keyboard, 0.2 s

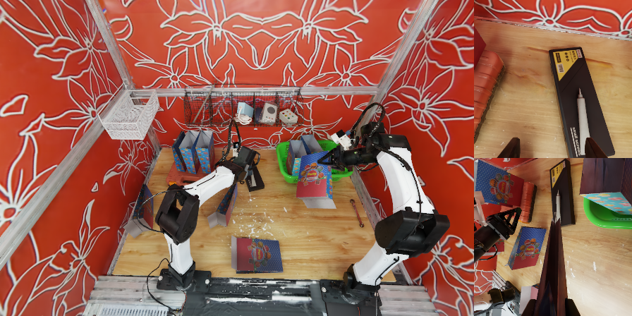R 315 583 501, -68 64 35, 71 69 11, 24. L -3 713 597, -1 68 73, 99 -7 7, 50. Camera 881, -2 74 67, 100 2 0

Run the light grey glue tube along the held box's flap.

R> d7 r6 w7 i2 e2 j4 x4 L> d19 f14 w5 k2
